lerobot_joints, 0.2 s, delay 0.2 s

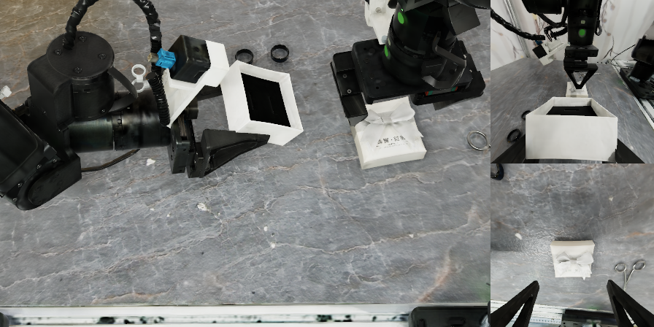R joints 22 90 58 -57 0 12, 242 -203 72, 0 0 -100, 17 -98 0, 92. L joints -43 111 28 69 34 8, 230 -46 89, 19 -96 -21, -98 -19 0, 68. Camera -113 -55 692, 42 2 -91, 0 -100 -2
{"right_j1.pos": 22.4, "right_j2.pos": 90.4, "right_j3.pos": 58.0, "right_j4.pos": -57.2, "right_j5.pos": 0.1, "right_j6.pos": 12.4, "right_grip.pos": 97, "left_j1.pos": -42.7, "left_j2.pos": 111.4, "left_j3.pos": 28.1, "left_j4.pos": 69.0, "left_j5.pos": 33.5, "left_j6.pos": 7.6, "left_grip.pos": 72}

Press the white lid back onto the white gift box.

{"right_j1.pos": 22.4, "right_j2.pos": 94.6, "right_j3.pos": 53.1, "right_j4.pos": -48.3, "right_j5.pos": -0.1, "right_j6.pos": 12.2, "right_grip.pos": 98, "left_j1.pos": -42.7, "left_j2.pos": 111.5, "left_j3.pos": 28.1, "left_j4.pos": 69.0, "left_j5.pos": 33.5, "left_j6.pos": 7.6, "left_grip.pos": 68}
